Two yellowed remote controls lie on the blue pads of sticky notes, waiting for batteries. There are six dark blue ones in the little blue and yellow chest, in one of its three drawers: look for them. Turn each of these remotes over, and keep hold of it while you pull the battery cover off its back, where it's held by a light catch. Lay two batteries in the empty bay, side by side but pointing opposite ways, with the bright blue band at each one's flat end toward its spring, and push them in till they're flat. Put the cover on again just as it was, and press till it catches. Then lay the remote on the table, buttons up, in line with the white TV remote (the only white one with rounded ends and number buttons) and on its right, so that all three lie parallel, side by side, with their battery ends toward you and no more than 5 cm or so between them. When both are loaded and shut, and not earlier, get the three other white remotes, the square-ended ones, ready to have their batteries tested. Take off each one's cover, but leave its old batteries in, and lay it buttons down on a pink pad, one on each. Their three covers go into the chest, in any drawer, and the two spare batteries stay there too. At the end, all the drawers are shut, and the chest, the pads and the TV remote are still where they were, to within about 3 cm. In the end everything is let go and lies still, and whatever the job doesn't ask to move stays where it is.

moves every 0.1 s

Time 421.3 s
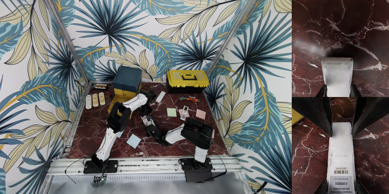C553 R515722352466559573590499543040 L509718368501600496590501543032

L498509498
L498508499
L498507499
L499507499
L499506498
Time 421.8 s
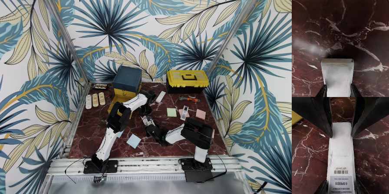C553 R515722352466559573590499543040 L508718368502600495590500543032

L499506498
L498505499
L499504500
hold
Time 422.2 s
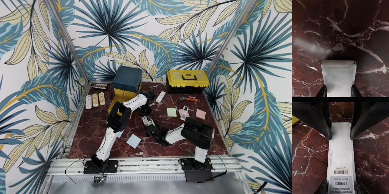C553 R515722352466559573590499543040 L508719367502600494590501543032

hold
hold
L500501500500500500494
L500501500500500500494
L500501500500500500489
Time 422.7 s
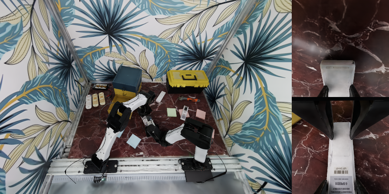C553 R515722352466559573590499543040 L508719368503600494590500543028

L499502499500500501489
L499502500500500501489
L500502500501499501489
L500502500501499501494
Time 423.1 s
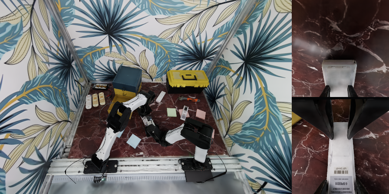C553 R515722352466559573591500542040 L508719367502600494591500543024

L500502500501499501494
L510496509508500488494
L521490517515500475504
L515488512515500471500
